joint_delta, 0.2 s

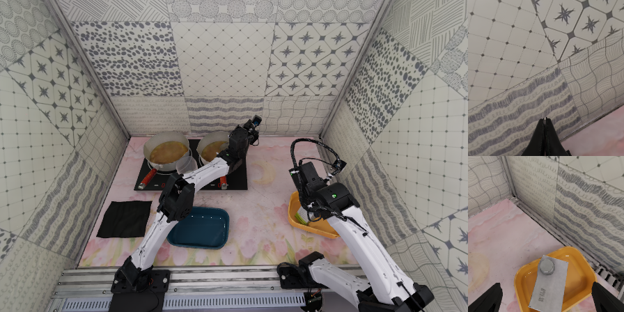R joints 24 57 68 -74 51 55, 226 -348 289, 57 -59 -57, -71 -70 1, 93. L joints -42 143 124 21 -27 27, 572 -113 271, 96 -27 4, -23 -88 -42, 4. Camera -127 -21 890, 63 -2 -78, -2 -100 1

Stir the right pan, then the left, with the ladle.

R500500500500500500501 L477474442524475475496
